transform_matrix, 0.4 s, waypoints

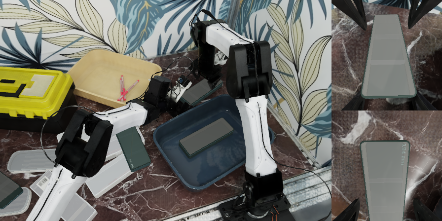R 472 -349 55, 4 -12 -99, -92 -39 1, 78. L 428 -247 13, 33 -79 -52, -92 -39 0, 67. Camera -134 10 704, 61 -20 -77, -30 -95 1
right matrix: 0.391 -0.920 0.039 0.472 -0.912 -0.392 -0.123 -0.349 0.129 0.013 -0.992 0.055; gripper: 0.078
left matrix: 0.205 -0.920 0.334 0.428 -0.474 -0.392 -0.789 -0.247 0.856 0.004 -0.516 0.013; gripper: 0.067

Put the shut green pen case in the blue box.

right matrix: 0.387 -0.921 0.048 0.474 -0.913 -0.390 -0.124 -0.349 0.133 0.004 -0.991 0.027; gripper: 0.079
left matrix: 0.206 -0.920 0.333 0.428 -0.473 -0.392 -0.789 -0.247 0.857 0.005 -0.516 0.013; gripper: 0.064
